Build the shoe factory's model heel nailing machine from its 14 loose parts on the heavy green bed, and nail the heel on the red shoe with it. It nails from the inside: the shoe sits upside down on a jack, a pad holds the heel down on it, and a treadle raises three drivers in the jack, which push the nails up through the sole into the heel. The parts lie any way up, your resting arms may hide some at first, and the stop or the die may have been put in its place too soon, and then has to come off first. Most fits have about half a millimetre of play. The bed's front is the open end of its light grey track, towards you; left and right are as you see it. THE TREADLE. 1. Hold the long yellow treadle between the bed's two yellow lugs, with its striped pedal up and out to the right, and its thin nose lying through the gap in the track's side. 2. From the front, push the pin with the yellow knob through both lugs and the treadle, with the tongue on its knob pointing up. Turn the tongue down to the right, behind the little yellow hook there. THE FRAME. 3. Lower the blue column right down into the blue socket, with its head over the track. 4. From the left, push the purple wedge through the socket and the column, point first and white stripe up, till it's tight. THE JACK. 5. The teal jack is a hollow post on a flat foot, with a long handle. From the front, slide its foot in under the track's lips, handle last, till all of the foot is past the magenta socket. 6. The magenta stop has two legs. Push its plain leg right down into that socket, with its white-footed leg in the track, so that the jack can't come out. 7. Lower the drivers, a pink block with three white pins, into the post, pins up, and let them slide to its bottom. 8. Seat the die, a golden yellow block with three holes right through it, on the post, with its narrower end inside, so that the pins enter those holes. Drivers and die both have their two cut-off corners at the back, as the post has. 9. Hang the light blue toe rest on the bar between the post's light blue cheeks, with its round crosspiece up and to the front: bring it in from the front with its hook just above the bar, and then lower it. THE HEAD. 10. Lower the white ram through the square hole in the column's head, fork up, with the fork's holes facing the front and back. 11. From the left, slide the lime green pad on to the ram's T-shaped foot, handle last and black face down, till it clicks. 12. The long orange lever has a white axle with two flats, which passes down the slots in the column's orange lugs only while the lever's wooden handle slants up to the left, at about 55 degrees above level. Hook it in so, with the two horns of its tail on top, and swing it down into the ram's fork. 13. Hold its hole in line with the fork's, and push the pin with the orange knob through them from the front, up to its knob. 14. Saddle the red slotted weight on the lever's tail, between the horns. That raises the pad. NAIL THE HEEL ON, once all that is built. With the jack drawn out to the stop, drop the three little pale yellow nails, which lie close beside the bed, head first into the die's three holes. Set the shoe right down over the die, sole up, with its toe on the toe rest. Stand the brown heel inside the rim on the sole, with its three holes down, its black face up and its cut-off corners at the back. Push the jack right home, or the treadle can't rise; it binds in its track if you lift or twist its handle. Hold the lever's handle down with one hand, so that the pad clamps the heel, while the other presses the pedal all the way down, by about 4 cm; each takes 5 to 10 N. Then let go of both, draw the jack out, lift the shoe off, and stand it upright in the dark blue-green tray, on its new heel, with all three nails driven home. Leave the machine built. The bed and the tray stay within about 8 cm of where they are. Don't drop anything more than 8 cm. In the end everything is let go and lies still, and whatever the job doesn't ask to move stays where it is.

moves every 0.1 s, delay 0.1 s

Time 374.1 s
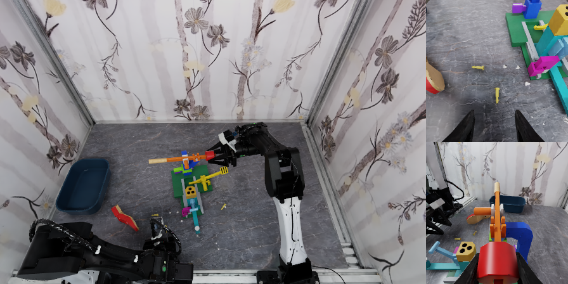C550 R495679381403507478478498598036 L454712320488559580599502514043

R501525497499497491490
R502525498500497491490
R502525498500497491490
R502525498500497491490
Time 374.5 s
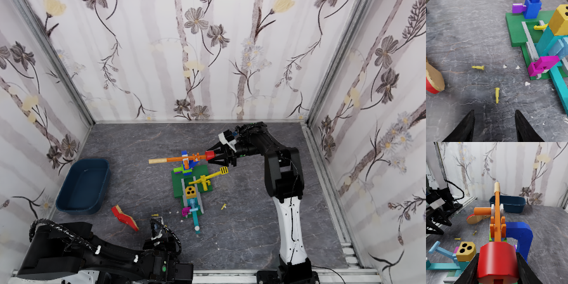C550 R495679381403507478478498598036 L454712320488559580599502514043

R502525498500497491490
R502525498500497491490
R502525498499497491490
R502525498500498491490
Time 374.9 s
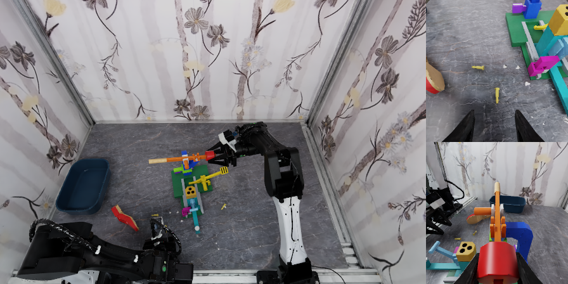C550 R495679381403507478478498597036 L454712320488559580599502514043

R502525498500498491490
R502527497500497490490
R502529496501496488490
R502532496501496487490
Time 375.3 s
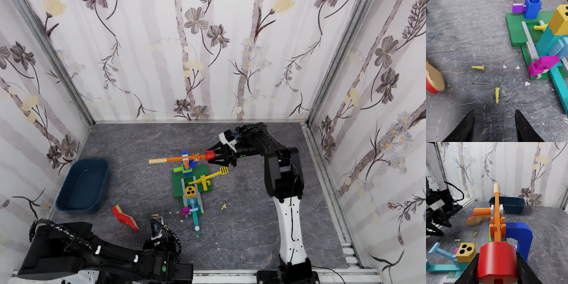C550 R495679381402505479478498598036 L454712320488559580599502514043

R502535495500495487490
R502535495500495487490
R502535495500495487490
R502535495500496487490
R502535495500496487490
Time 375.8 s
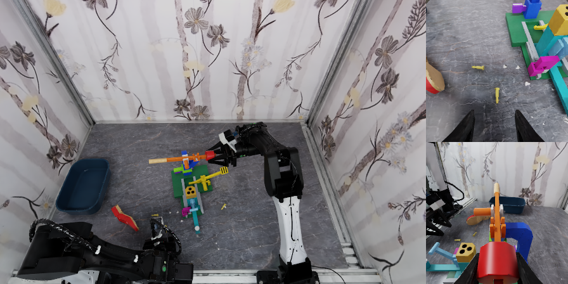C550 R495679381403505478478498598036 L454712320488559580599502514043

R502535495500496487490
R502535495501495486490
R502535495501495486490
R502535495501495486490
R502535495501495486490
R502537494500495485490
R502539494500494485490
R502542493500494484490
R502544492500494484490
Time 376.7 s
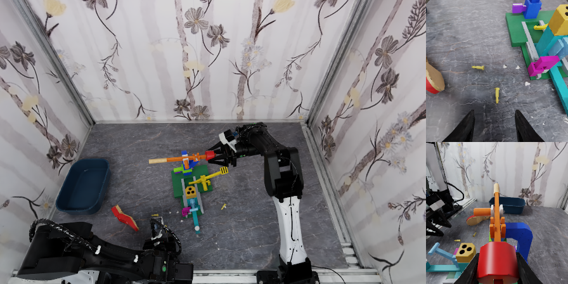C550 R495679381402505478478499598036 L454712320488559580599502514043

R502544492499494484490
R502544493500494484490
R502544492500494484490
R502544492500494484490
R502544493500494484490
R502544493500494484490
R502544492500494484490
R502544493500494484490
R501538493500494485490
R501532493500495486490
R500526493500495487490
R500521494500496488490
R499515494500496489490
R499510495501496490490
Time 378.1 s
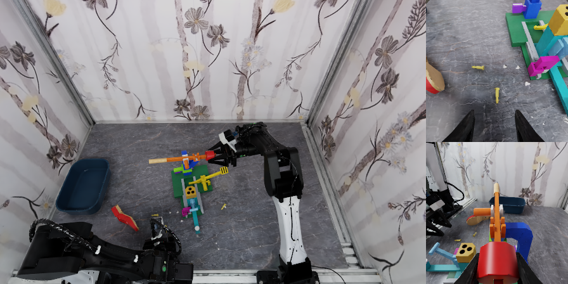C550 R495679381402505478478499598036 L454712320488559580599502514043

R498504495502497491490
R497498495502497493490
R497493495502498495490
R496488496502498497490
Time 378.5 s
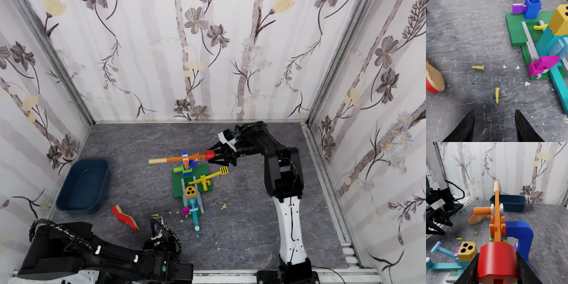C550 R495679381403508478478500597036 L454712320488559580599502514043

R496482496503499498490
R495476497503499500490
R495471497504500501490
R494465497504500503490
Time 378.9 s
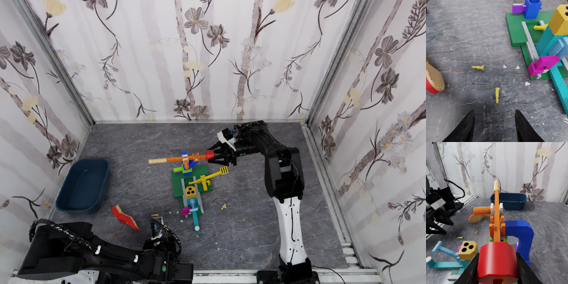C550 R495679381403510477478502597036 L454712320488559580599502514043

R496466497506500498490
R497467497508500492490
R499470497509499487490
R500471498510499484490
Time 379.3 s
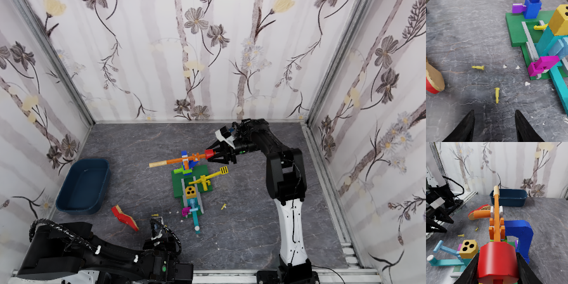C550 R495678382404518478478503597036 L454712320488559580599502514043

R501472498510499482490
R502474496508500481490
R502475495507500487490
R501475495506500494490
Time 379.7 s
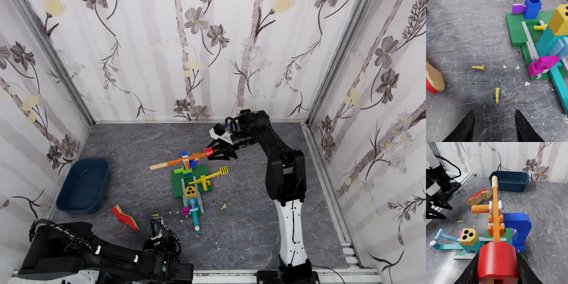C550 R496676383410538478477501597036 L454712320488559580599502514043

R501475495505500499490
R500474495504500501490
R499473495504500503490
R498471495505500504490
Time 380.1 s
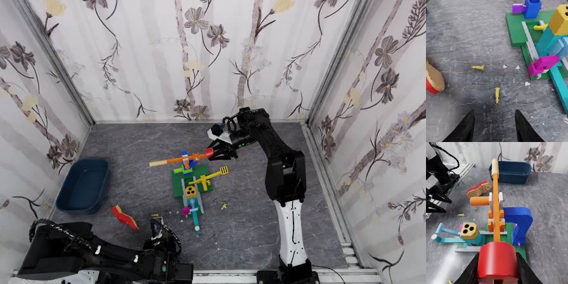C550 R497677382413544478477502597036 L454712320488559580599502514043

R498472496505499504490
R498477497504499504490
R498486498502499503490
R498495497
